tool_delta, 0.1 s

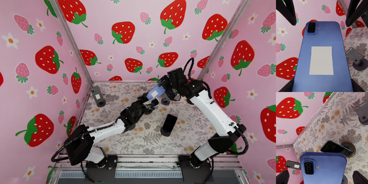R 166 541 481, -24 70 67, 63 64 -44, 96. L 83 599 440, 56 7 83, 62 62 -47, 71. Camera 888, 0 77 63, 100 0 0

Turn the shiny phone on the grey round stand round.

R498501522499499500500 L500500500500500500488
